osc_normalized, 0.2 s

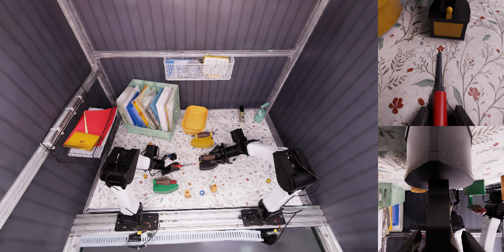R 286 -83 100, 0 86 -50, -100 0 1, 41. L 279 117 13, 12 -85 -51, -99 -14 0, 29. Camera -118 57 883, 63 -2 -78, -4 -100 0

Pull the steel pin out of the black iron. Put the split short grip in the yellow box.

[0.000, 0.000, 0.000, 0.000, 0.000, 0.000, 0.02, -0.008, 0.005, 0.007, -0.001, 0.004, -0.006, 0.31]
